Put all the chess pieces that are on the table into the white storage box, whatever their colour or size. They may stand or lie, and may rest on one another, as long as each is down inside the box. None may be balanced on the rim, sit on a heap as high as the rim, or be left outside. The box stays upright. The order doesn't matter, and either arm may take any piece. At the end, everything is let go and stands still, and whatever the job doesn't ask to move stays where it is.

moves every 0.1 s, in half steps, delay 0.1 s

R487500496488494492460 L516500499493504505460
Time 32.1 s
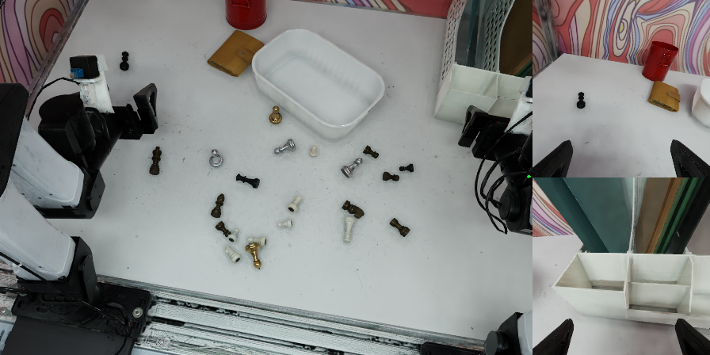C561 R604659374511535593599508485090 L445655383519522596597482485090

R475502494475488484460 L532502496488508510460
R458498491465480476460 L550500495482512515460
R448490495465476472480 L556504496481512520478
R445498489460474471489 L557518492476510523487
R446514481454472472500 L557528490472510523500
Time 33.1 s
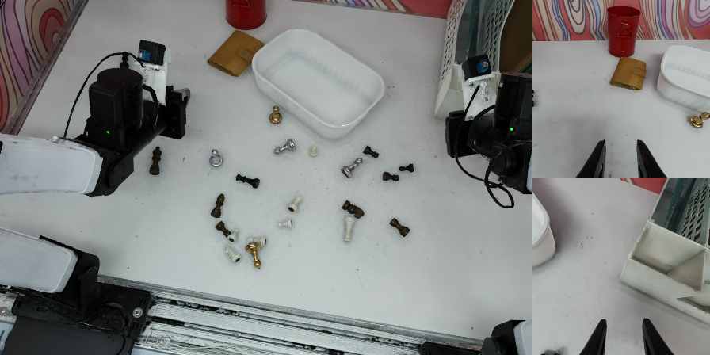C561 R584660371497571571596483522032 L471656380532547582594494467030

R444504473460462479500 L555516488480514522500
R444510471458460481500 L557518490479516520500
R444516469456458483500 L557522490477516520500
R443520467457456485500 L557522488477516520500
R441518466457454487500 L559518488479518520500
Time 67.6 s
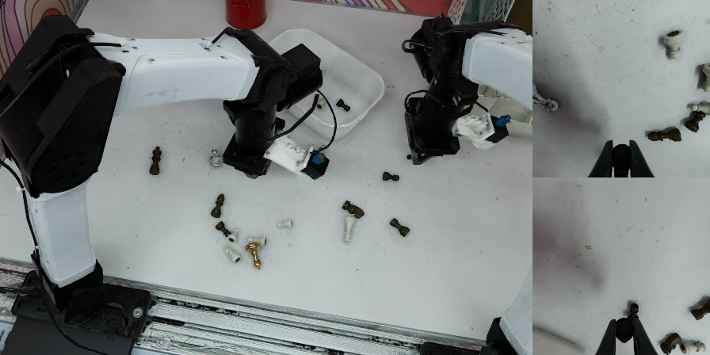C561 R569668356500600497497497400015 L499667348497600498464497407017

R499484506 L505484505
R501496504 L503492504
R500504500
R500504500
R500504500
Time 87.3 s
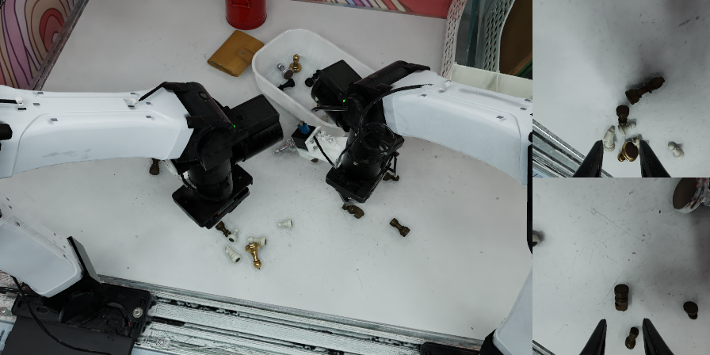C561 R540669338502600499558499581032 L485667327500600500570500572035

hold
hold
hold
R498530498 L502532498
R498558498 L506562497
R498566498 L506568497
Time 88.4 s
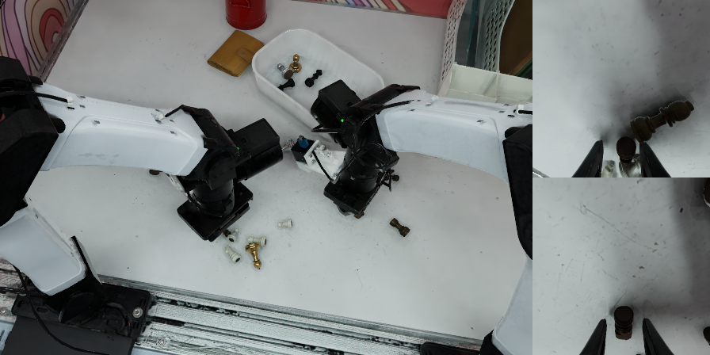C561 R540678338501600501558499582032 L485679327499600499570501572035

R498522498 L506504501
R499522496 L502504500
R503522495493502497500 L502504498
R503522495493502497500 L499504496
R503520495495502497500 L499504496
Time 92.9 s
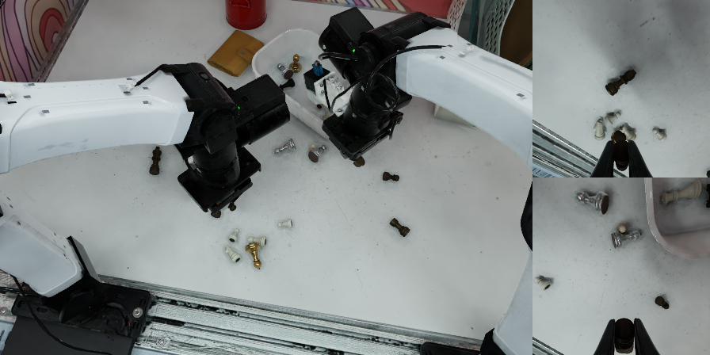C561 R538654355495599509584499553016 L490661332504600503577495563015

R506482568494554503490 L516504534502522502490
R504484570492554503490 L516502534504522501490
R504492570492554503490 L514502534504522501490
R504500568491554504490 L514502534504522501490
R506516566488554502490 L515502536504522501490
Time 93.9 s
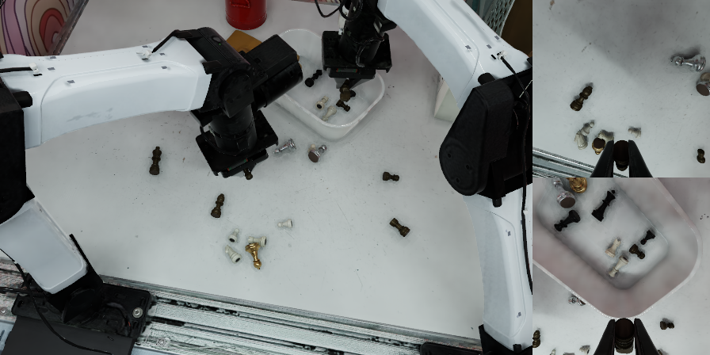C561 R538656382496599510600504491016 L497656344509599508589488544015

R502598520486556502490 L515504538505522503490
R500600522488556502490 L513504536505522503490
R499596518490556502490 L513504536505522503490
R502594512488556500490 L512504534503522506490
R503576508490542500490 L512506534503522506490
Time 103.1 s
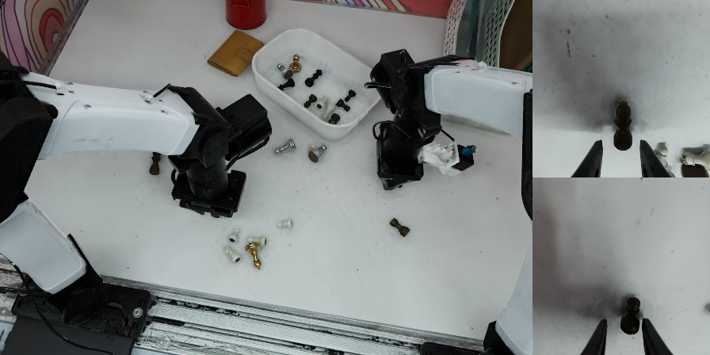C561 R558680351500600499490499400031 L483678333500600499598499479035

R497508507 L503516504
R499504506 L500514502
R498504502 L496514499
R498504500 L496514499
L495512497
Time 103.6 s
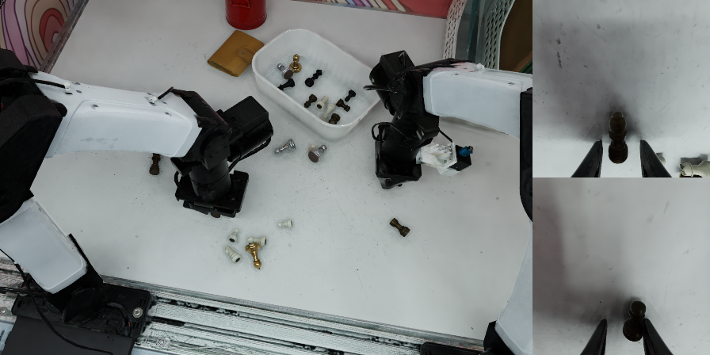C561 R558680352500600500490500400031 L484679334501600499598499479035

L496506499
R500502500498498500468 L498502500500500502464
R500502500498498500468 L498498500500500500464
R500474498498500498486 L498470500500500500484
R500444498498500498485 L498442500500500500484
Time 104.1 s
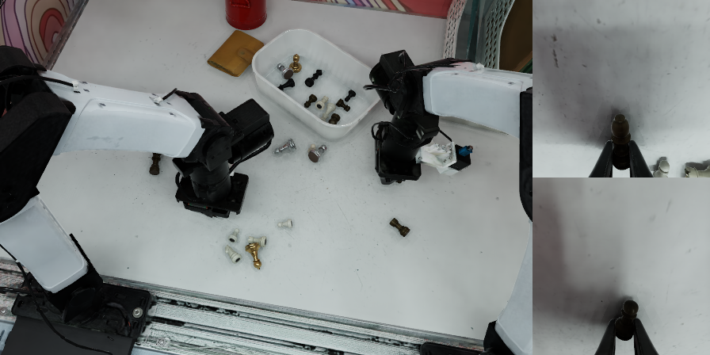C561 R558680352500600499490499400015 L483679333499600498598501479016

R500412498498500498485 L500410500500502500484
R500390498 L503386504
R501406494 L498412500
R502430489 L490448492
R504454487 L485478486497500505490
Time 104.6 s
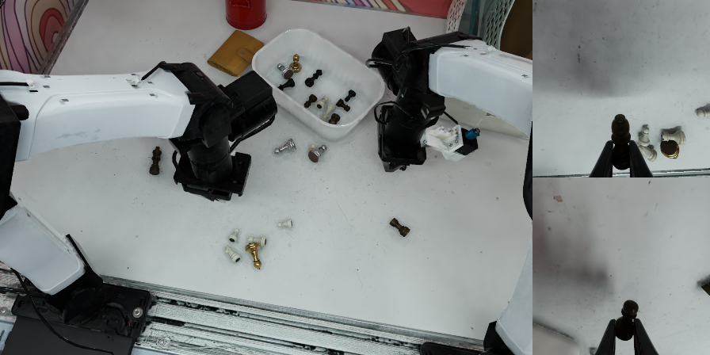C561 R558670353500600498490498401015 L484666335501600499598499479016

R503466491 L490486490
R502466498 L495486497
R500466500506498501490 L498486498
R498468502506498501490 L500486500
R499474504506498501490 L502488502
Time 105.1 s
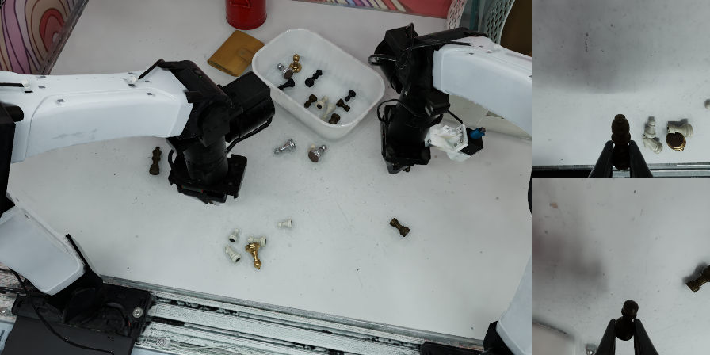C561 R558666352500600498490498400015 L483665333499600498598501479016

R499486504 L503490504
L505494503
R502504500 L503498504
R502504502
R500504502
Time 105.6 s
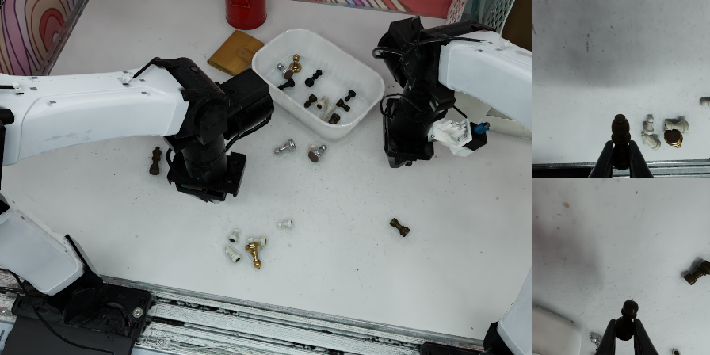C561 R558665352500600499491499400015 L483664334500600499598500479016

R500504502
R500504502
R502504502
R502504502
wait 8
R498502500 L518494523504506497490
L537486546505512495490
R498502500 L541486550507514495490
L544490555506518497490
R498502502 L540494556506518497490
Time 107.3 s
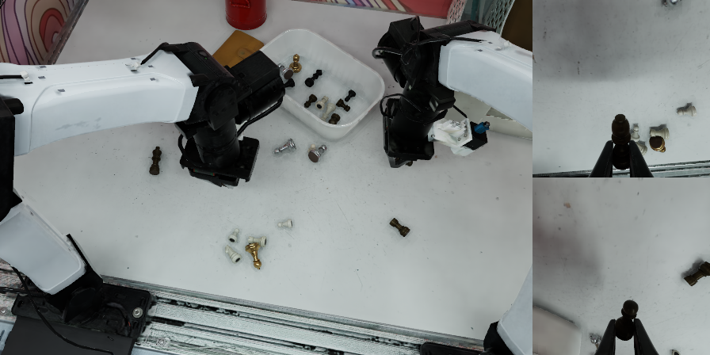C561 R558665352500600499491499400015 L490661340505600504597496475016

R498500502502500502490 L546492563506520497490
R499498504 L546492567508520497490
R498496502 L549492569509520496490
R498496500500498500490 L548494567509520496490
L551494568509520496490
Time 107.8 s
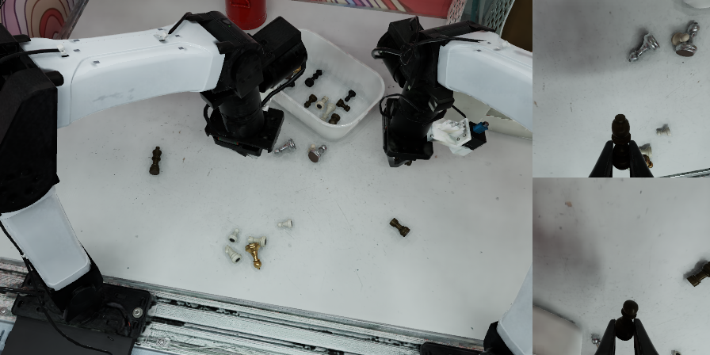C561 R558665352500600499491499400015 L500657353510599509594494466016

L551496570509520496490
R500496500500498500490 L551496570509520496490
L551500570509520496490
R500496500500496500490 L553504572509522496490
L553506572510522498490
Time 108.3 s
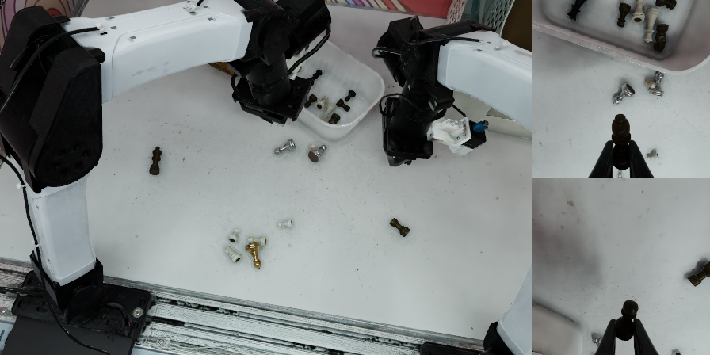C561 R558665353500600500492500400015 L513653369517597517589493456016

L555512571510520498490
R500498498 L555516571510520498490
L553518570510520498490
R498498500 L551528570510520498490
R498500500500498500490 L551536570512520498490
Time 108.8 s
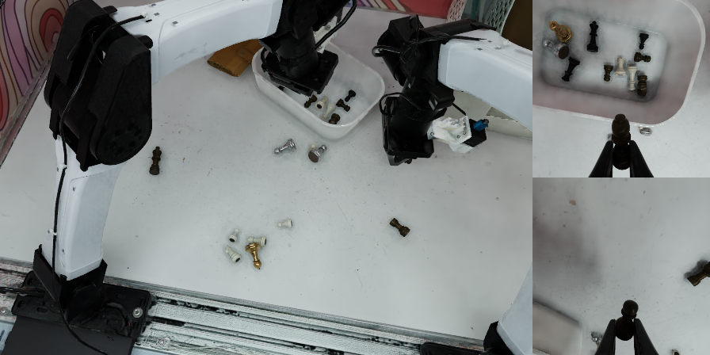C561 R558665353500600500493500400015 L523652381522595523585493448016

R498500502 L551542568512520498490
L550556566512520498490
L550566566512520498490
L548572563511520496490
R498500500500498500490 L540584552510520498490
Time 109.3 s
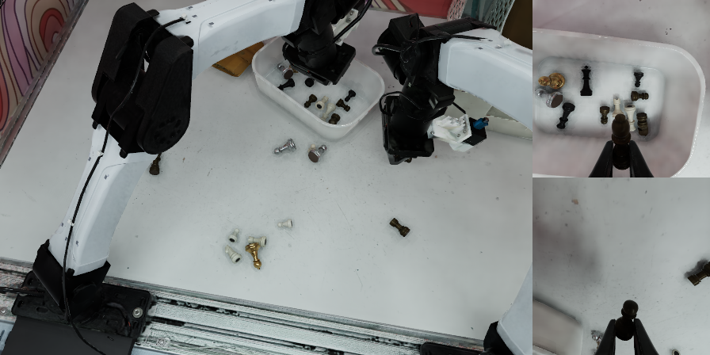C561 R558664353500600500494500400015 L532660392525593527580496440016

L532592543510520498490
R498500502 L524588532508520499490
L518584523508520501490
R498502500500498500490 L511570514504514501490
R498502500 L506556509502510502490
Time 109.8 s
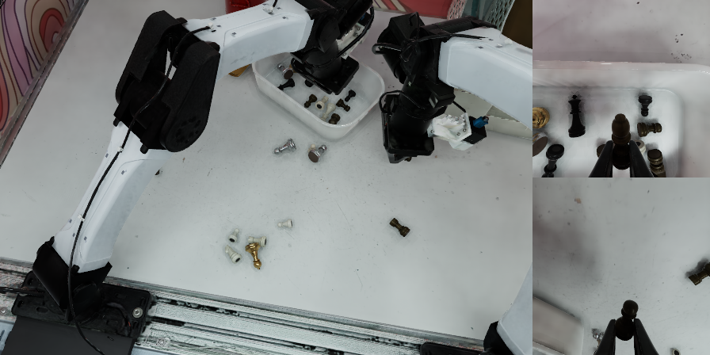C561 R558664354500600501494501400015 L536671397527592530574500433016

L505544507500508500490
R498502500500498500490 L503540504500506500490
L498512500496500499518
R498500502 L493482497494494499518
R498498502500498502490 L484452493491492497515
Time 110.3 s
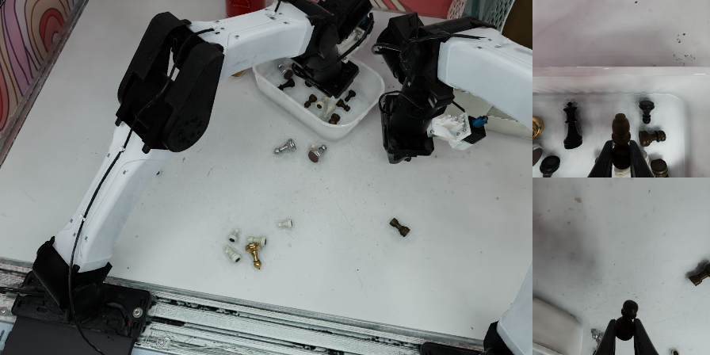C561 R558664353500600500495500400015 L536671397527592530574500433032

L478426490491488497500
L471416487491488495500
R493494507502492502490 L458406479489486496500
R488488514502484502490 L446406473489484496500
R488490514502484502490 L453430476491486495500
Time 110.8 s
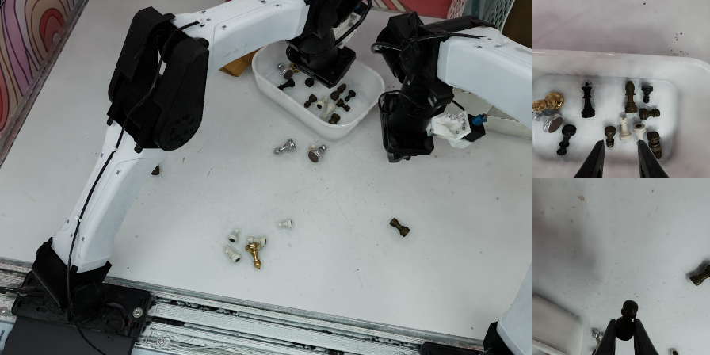C561 R557663355500600502499502400015 L530660395524593527579498438032

R477482529507474503490 L446450469489486498500
R469476540509464503490 L438474458484486501500
R455470557513454504490 L424490451480484504500
R450468562517448503490 L420490451480482502500
R450476560517446503490 L421490453482480499500
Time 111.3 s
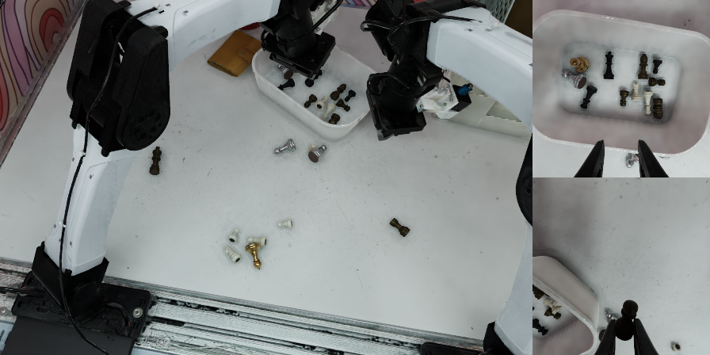C561 R551658365497599510520510402015 L517653389519595523585496447032

R452480561516446501490 L423492455484480499500
R451484566516446501490 L425500453486480499500
R447486568518446499490 L426508450484482501500
R445492567520446498490 L440510460487484498500
R445496567522444498490 L456508471489488498500
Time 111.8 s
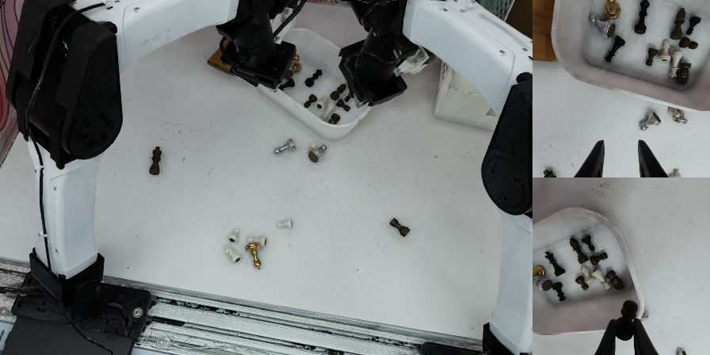C561 R541655378493598519550520416015 L501652380514597518591495458032

R446502571522446496490 L465510476491490497500
R445506579526446495490 L469508477491490497500
R443516581528446495490 L467510475491490497500
R445524577528446495490 L468508477493490495500
R448536574529446493490 L468508477493490495500
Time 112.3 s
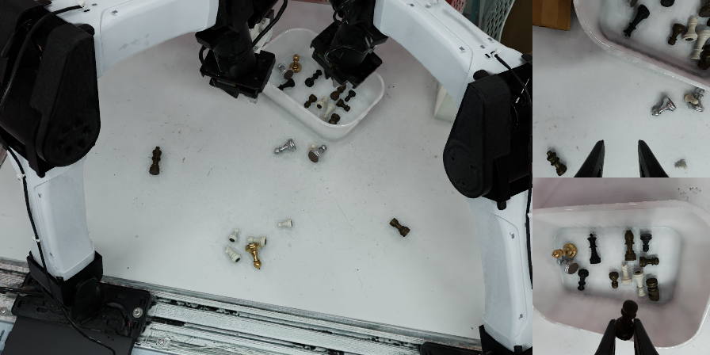C561 R532658391489596526575526439015 L494654376511598514593495465032

R450542574529448493490 L468508479493490497500
R457554565529448491490 L470508479493490497500
R462560562529448491490 L470512479493492497500
R472558548527448489490 L468512477493490497500
R480558538524448486490 L468512477493490497500
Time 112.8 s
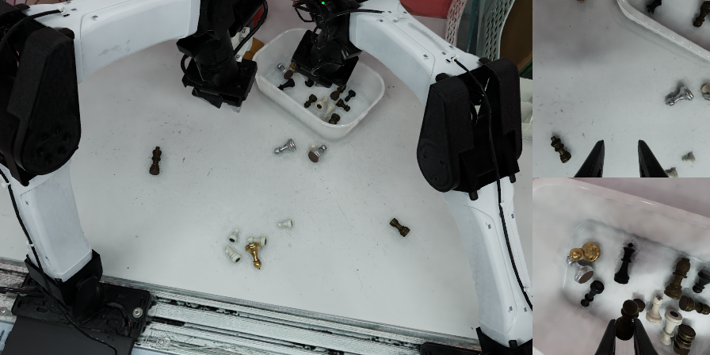C561 R525670399485593532591525468015 L487656372508599511595495470032

R486542527519462491490 L470512479495490497500
R488526522515476495490 L472512479495492497500
R489512520512488500490 L474512482495492497500
R489506520511494502490 L477510484495492497500
R490476514511482496516 L477512484495492497500
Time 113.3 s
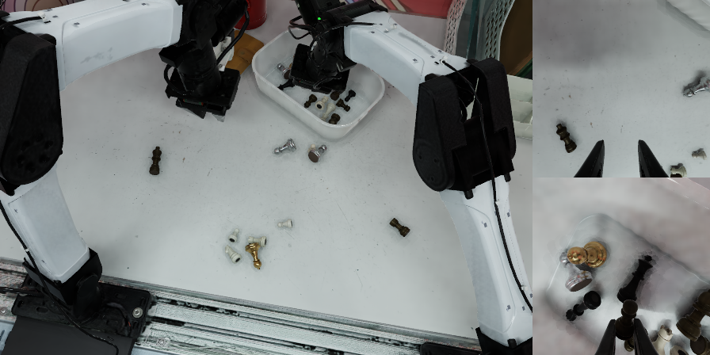C561 R525675401485593534596522484015 L481658369507599509597496476032

R492448510512468490516 L476512482493492497500
R492420499512462486513 L478512481493494497500
R490402492512460486500 L481510483495494497500
R493406481507462484500 L483510483495494497500
R493408461503460483500 L483510483495494497500
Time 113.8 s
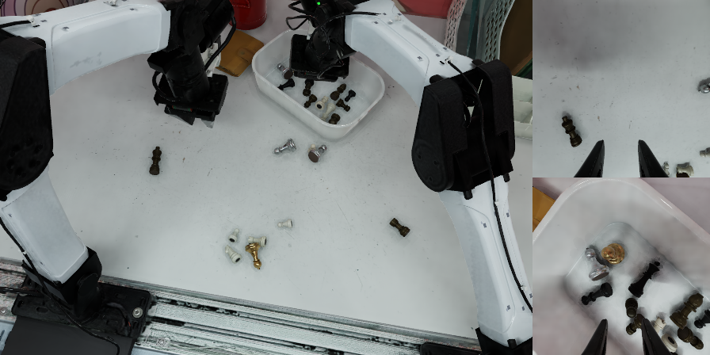C561 R523666400485593534599515504030 L476660366505600507598496480032

R492404446503458483500 L481510485496494499500
R496422452503466485500 L485510486496494499500
R496424442504462487500 L483510485496494499500
R495428436505458485500 L478512481496494499500
R495440424503454483500 L474512480494492499500
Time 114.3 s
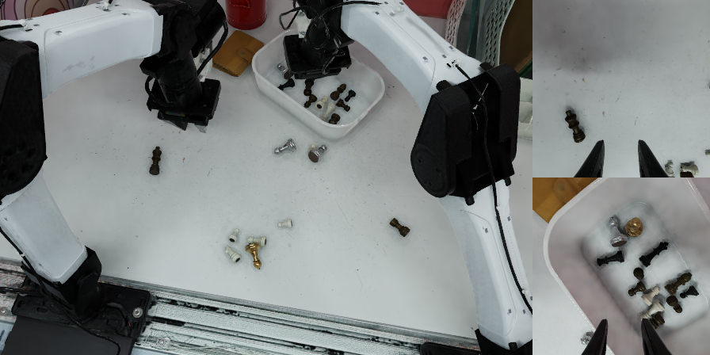C561 R522657390488596527596504527030 L473661365505600507598496483032

R490452419501450484500 L474512480494492499500
R487468417501448486500 L474514480494492499500
R490480419500446486500 L473516476494492499500
R490488421500446486500 L473514476494492499500
R487488427502446489500 L474514480496492499500
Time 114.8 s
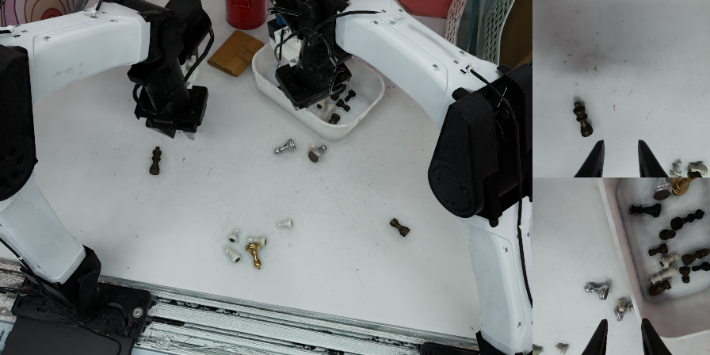C561 R520656370494599516580495560030 L467663362503600504599497488032

R487492425502446489500 L474514482496492499500
R487494427503446493500 L474514480494492501500
R484498434503446495500 L474514480494494501500
R483500436502448498500 L474514478494494501500
R481504436502448498500 L469514477494492501500
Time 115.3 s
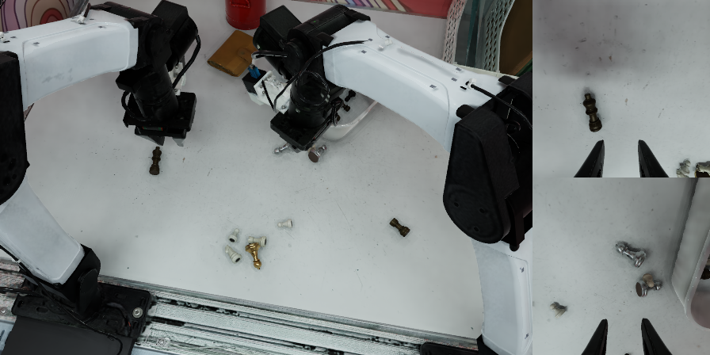C561 R518661353499600508555494583030 L462665359502600502600498492032

R480508434500446500500 L470514479496492501500
R481508430498446500500 L472514481496494501500
R482506434498448502500 L476512482496494501500
R484498458501462506500 L483510487
R485496464501466506500 L486510488496498503500
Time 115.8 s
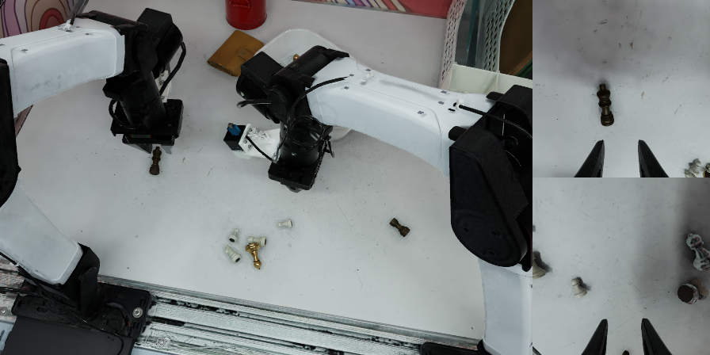C561 R517667340504600502528497596030 L458666357501600501600499497032

R484494468501470508500 L488510488496498503500
R485496464499472508500 L485510486
R485494464499474508500 L485510486496496501500
R487492470497478509500 L485508486
R488490476498480511500 L488508488
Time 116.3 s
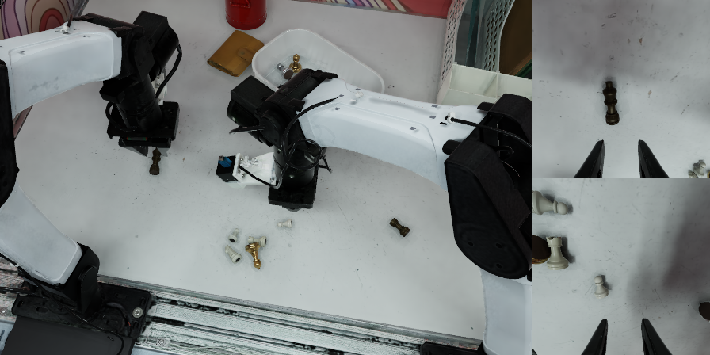C561 R516669335505600501511498599030 L457666356500600500600500498032

R488488478498482511500 L490508488496498501500
R488490476498482511500 L490508488
R488488476498482511500 L490508488496498501500
R488488476498482511500 L489508486
R489486482498486511500 L490508488
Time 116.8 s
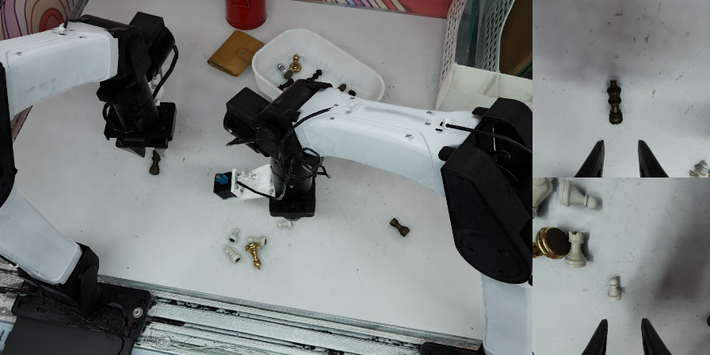C561 R515671331506600499499501600030 L456667356500600500600500500032

R490484488500492510500 L492508489
R490484490500496512500 L492508489
R490484492500498510500 L494508489
R490484492500500510500 L494506489
R491482494500500510500 L497504492
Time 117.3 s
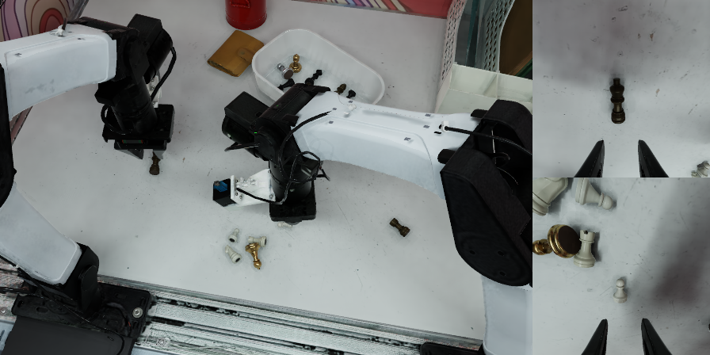C561 R515671330506600499496501600030 L455667355500600499600500500032

R491484494500500510500 L499502496
R493490495501500508500
R497498496
R500504498
hold
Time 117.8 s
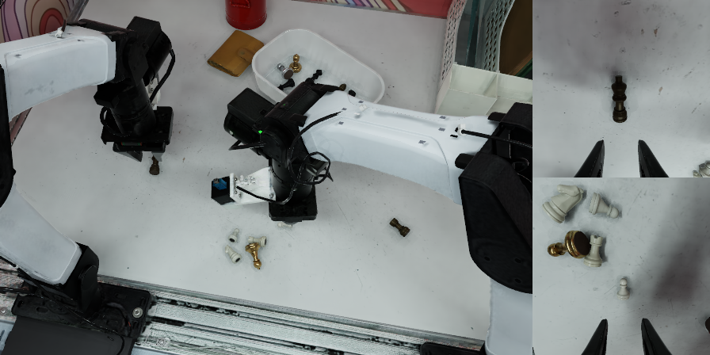C561 R514668329501600500496500600030 L455667354500600499600500500032

hold
hold
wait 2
R502532500 L498530500
R502562502 L498560500
R502570502 L498568500
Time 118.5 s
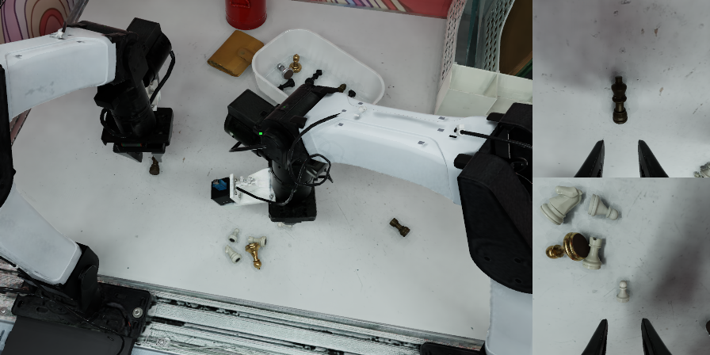C561 R514672329501600500496500600030 L454672353500600498600500500032

R497564505 L501562508
R495558507 L505550515
R495544507 L505534515
R497534505 L504524511
R500526502 L501516508
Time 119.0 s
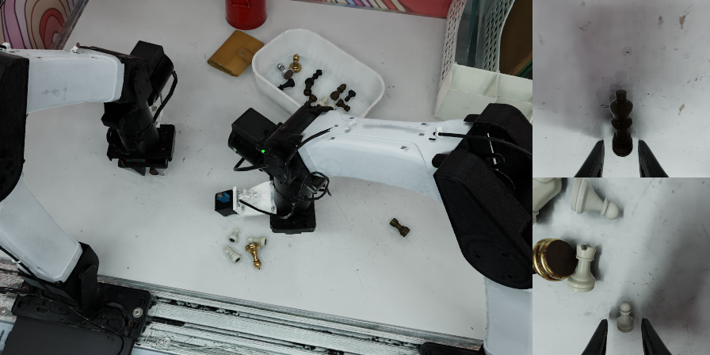C561 R514678329500600501496499600030 L454678354500600499600500500032

R502522502 L501514504
R506522499495500495500 L500514500
R506522499495500495500 L500514498
R506522499495500495500 L500512498
R502518500 L499510496
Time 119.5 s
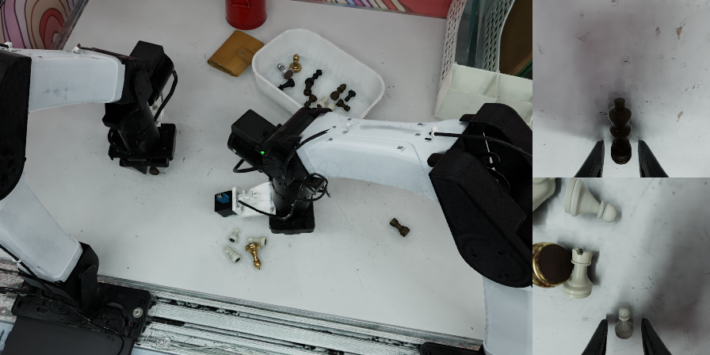C561 R514680329501600500496500600030 L454680354500600499600500500032

R500506502498500498470 L500504498498498500467
R500504500500500498470 L500500500500498500467
R502476502500500498486 L500470500500498500484
R502448502500500498486 L500442500500498500484
R502416502500502498486 L500410500500498500484
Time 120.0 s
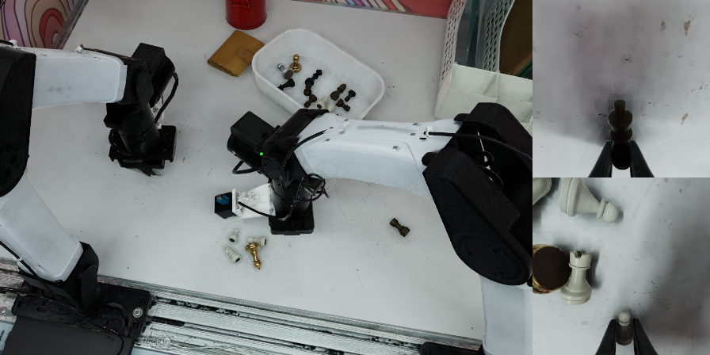C561 R514679329501600499496501600015 L454679354499600497600501500017

R502392502 L503386504
R506410499 L500412498
R511432496 L498448488
R513460494 L495480481494498503490
R511472494 L496486487
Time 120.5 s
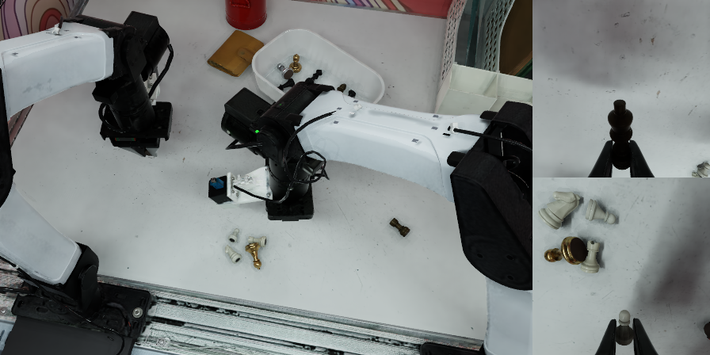C561 R513669330502600499496501600015 L454666355500600499600500500017

R506474499 L499486494
R502474502 L501486496
R501474504 L502486500
R499476504 L503486504
R499486504 L503488506
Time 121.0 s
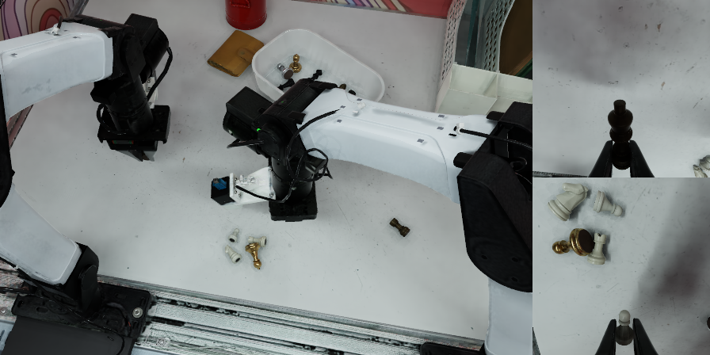C561 R514666329501600499496501600015 L454665354499600497600501501017

R500496502 L501494506
hold
R500504502
R500504502
R500504502
R500504502
R500504500
R498504500
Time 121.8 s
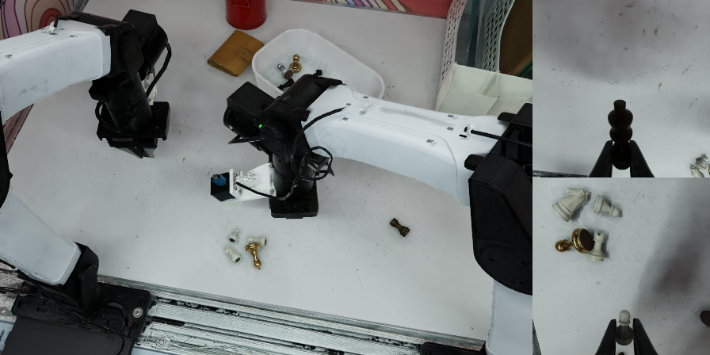C561 R514665329501600500497500600015 L454664354500600499600500501017

R498504500
hold
R500504500
R500504500
R500504500
R500504500
R500504500
R500504500
R505498519500508500490 L507498505502504498490
R509492537502516502490 L514494508502506498490
R514480558505522503490 L520490511502508498490
R525474573504528501490 L525488514502510498490
R528470576504528501490 L527490514501510496490
R529470574504528499490 L526494512499510496490
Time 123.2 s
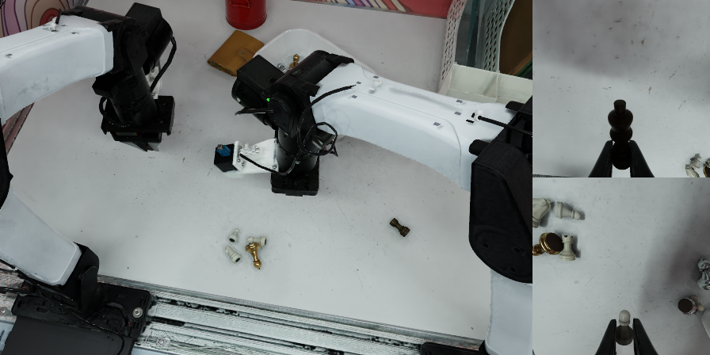C561 R515660341497600504510496599015 L457662357501600503600499498017

R530472568502528500490 L528496511497510496490
R530472566502528500490 L533496512497510496490
R530474568502528502490 L535494512497512496490
R531476570502528502490 L534496510497512496490
R529478572500528502490 L534496510497510496490
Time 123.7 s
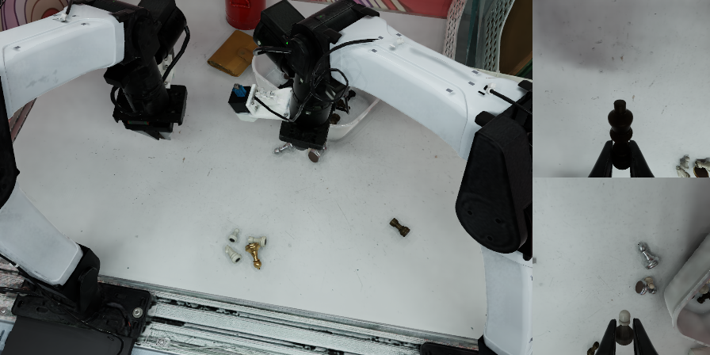C561 R519653357495599510528492596015 L462659361503600506600498493017

R529480572500528502490 L534498510495510497490
R529486572500528502490 L537498512495510497490
R531492570501526504490 L537498512497510496490
R531504570501526504490 L536500510497510496490
R529514572499528504490 L536500510497510496490
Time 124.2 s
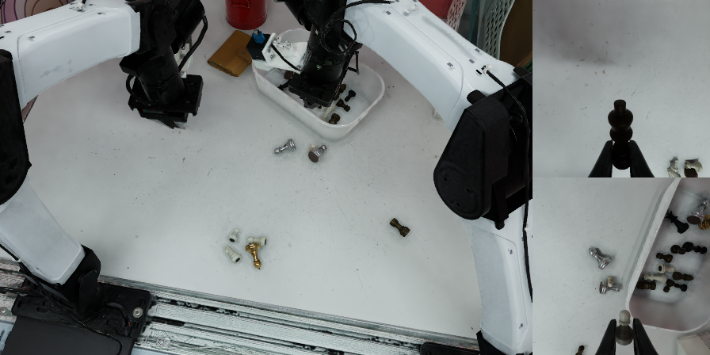C561 R524649376494599516546489588015 L469657365504599509599497487017

R524532569499528506490 L537500514497510494490
R521548563497528507490 L537502514497510494490
R518568546497528507490 L537502514497510496490
R510576545500528510490 L537502514497512496490
R502584534500528510490 L539502515499512496490
